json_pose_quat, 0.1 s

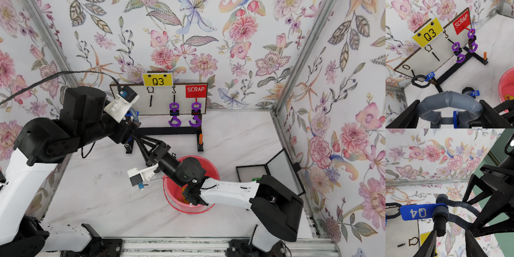R 244 104 371, 51 76 39, -28 -28 92, 36. L 283 138 438, 79 -29 -54, -52 -78 -35, 75. Camera -130 -55 880, 64 0 -77, 0 -100 1
{"right": {"position": [0.244, 0.104, 0.371], "rotation": [0.273, 0.141, 0.532, 0.789], "gripper": 0.036}, "left": {"position": [0.283, 0.138, 0.438], "rotation": [0.019, -0.813, 0.331, -0.479], "gripper": 0.075}}

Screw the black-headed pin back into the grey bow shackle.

{"right": {"position": [0.255, 0.120, 0.365], "rotation": [0.268, 0.150, 0.543, 0.781]}, "left": {"position": [0.283, 0.137, 0.438], "rotation": [0.017, -0.814, 0.330, -0.478], "gripper": 0.033}}
